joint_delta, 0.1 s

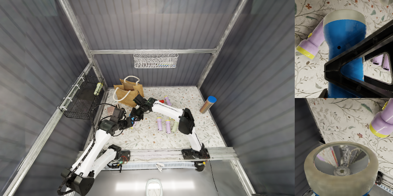R joints 55 125 116 -49 -34 72, 226 190 173, -22 68 -70, -21 -74 -64, 34. L joints -22 49 48 -57 13 -37, 191 189 175, 40 -40 -82, 10 -87 48, 37. Camera -133 62 875, 63 0 -77, -2 -100 -1

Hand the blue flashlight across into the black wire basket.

R500500500500500500520 L500503501502509505480
